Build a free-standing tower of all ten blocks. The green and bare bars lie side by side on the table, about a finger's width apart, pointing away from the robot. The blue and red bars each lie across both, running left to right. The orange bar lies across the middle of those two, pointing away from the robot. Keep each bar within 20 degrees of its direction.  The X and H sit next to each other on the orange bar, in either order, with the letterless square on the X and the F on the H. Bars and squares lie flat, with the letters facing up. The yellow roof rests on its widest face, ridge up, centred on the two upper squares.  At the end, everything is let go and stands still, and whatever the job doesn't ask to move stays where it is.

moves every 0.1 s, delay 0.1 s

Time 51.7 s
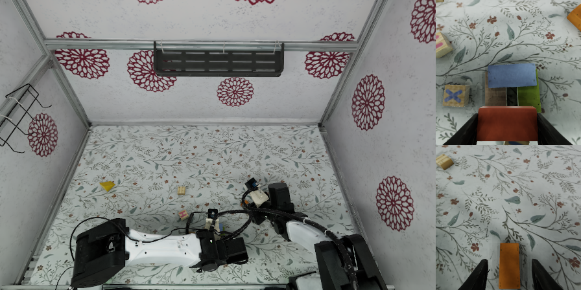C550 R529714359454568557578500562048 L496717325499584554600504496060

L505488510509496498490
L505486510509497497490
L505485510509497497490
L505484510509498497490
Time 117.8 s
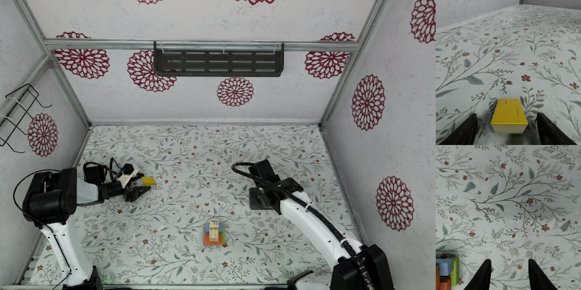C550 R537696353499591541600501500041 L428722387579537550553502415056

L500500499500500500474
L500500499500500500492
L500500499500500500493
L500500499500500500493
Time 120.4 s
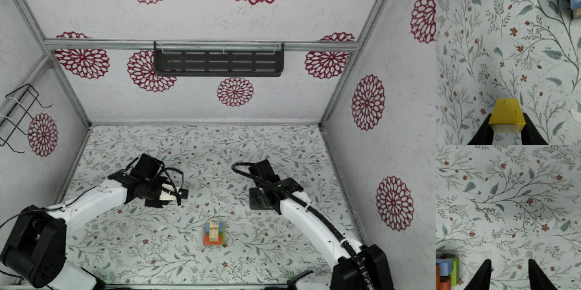C550 R537696353499591541600501500041 L460705361536587534485541410029

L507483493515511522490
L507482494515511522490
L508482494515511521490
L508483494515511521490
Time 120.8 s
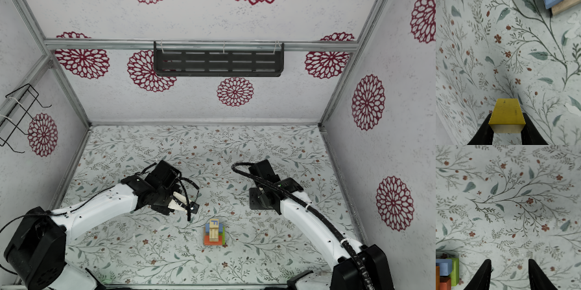C550 R537696353499591541600501500041 L465703356523589539463545419029

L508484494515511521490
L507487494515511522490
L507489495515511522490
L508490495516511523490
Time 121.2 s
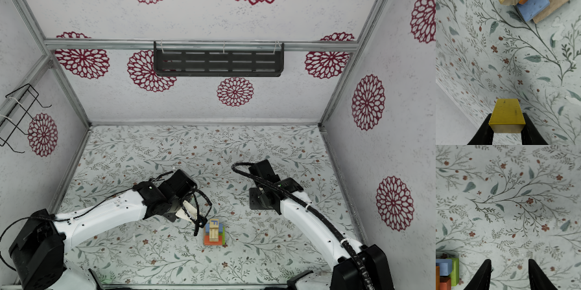C550 R537696353499591541600501500041 L471699351514587547443545431029

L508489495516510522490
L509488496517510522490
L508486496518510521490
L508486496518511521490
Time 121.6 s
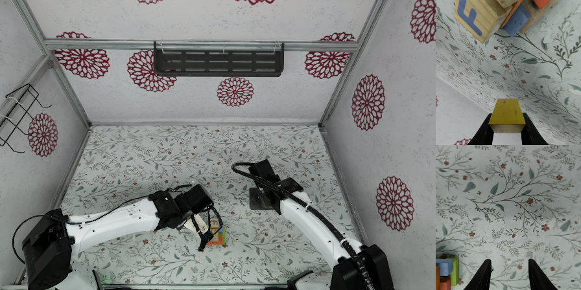C550 R537696353499591541600501500041 L477699347505583556426540447029

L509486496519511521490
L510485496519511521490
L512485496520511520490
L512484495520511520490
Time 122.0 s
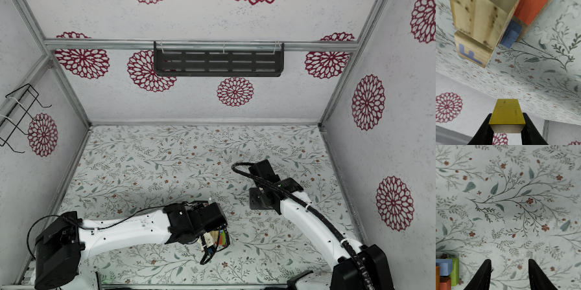C550 R537696353499591541600501500041 L483698342500575566412532464029

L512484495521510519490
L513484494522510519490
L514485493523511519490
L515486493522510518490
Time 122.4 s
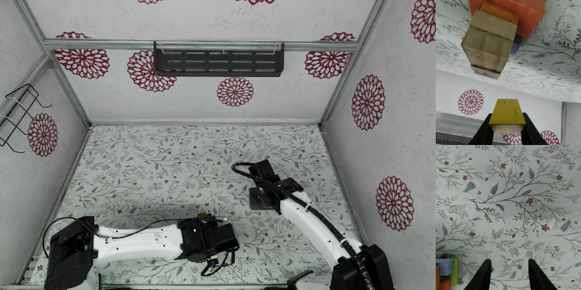C550 R537696353499591541600501500041 L489697337499564576404521481029

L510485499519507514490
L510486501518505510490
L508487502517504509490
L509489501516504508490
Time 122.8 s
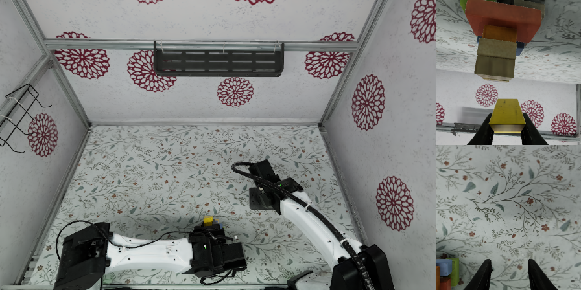C550 R537696353499591541600501500041 L494697333499554584401509493029

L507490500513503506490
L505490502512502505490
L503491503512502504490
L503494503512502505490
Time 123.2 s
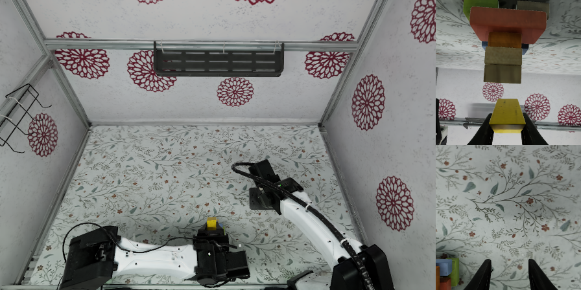C550 R537696353499591541600501500041 L496697332501549587400504498029

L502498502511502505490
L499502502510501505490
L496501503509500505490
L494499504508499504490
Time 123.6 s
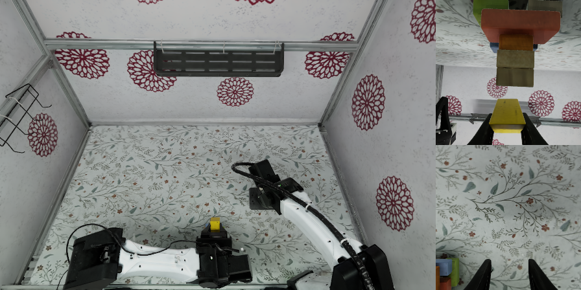C550 R537696353499591541600501500041 L499698332503545589400503502029

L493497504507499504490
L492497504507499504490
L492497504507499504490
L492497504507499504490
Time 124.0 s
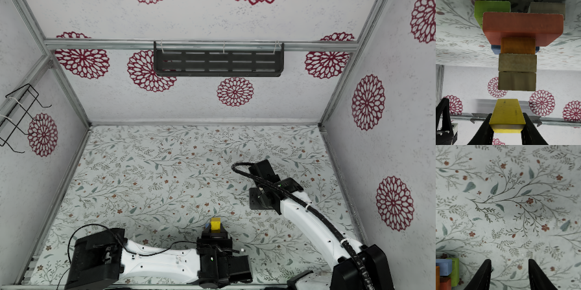C550 R537696353499591541600501500041 L499698332503544590400503502029

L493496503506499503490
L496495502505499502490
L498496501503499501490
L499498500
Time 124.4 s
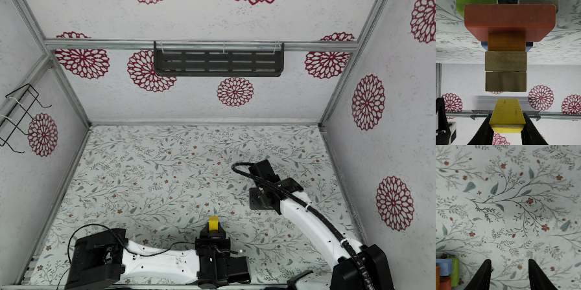C550 R537696353499591541600501500041 L497698332501540592400500501029

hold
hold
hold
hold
